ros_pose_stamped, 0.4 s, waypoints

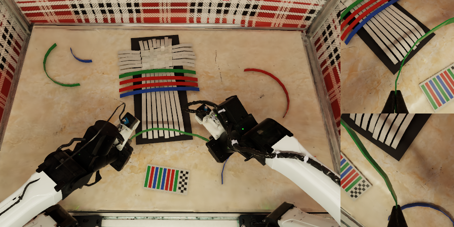R 223 -123 119, 21 29 -93, 65 -76 -8, 1. L 228 126 123, 51 -37 -78, -62 -78 -3, 1. Camera -2 8 859, 40 -1 -92, -1 -100 1
right_pose: {position: {x: 0.2235, y: -0.1232, z: 0.1195}, orientation: {x: -0.925, y: -0.334, z: -0.151, w: 0.100}}
right_gripper: {position: 0.0006}
left_pose: {position: {x: 0.2275, y: 0.1255, z: 0.1232}, orientation: {x: 0.888, y: -0.317, z: 0.320, w: 0.097}}
left_gripper: {position: 0.0008}

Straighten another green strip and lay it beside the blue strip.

right_pose: {position: {x: 0.2243, y: -0.1410, z: 0.1089}, orientation: {x: -0.837, y: -0.523, z: -0.141, w: 0.082}}
right_gripper: {position: 0.0000}
left_pose: {position: {x: 0.2238, y: 0.1352, z: 0.1117}, orientation: {x: 0.806, y: -0.496, z: 0.283, w: 0.157}}
left_gripper: {position: 0.0000}
